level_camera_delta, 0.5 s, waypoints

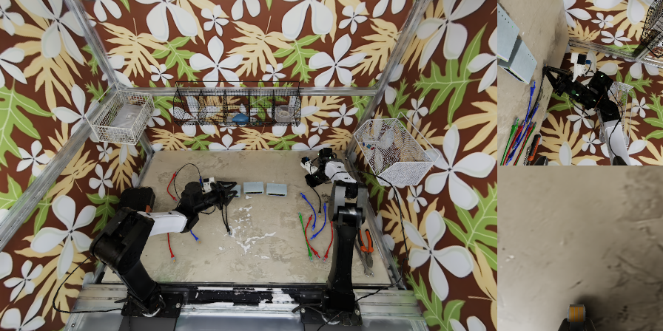R 293 871 627, -18 93 31, 88 1 47, 11. L -73 713 491, 80 17 58, 1 -96 27, 41. Camera 886, -1 76 65, 100 2 0

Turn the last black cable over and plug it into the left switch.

R461386482499505509489 L500500500500500500501
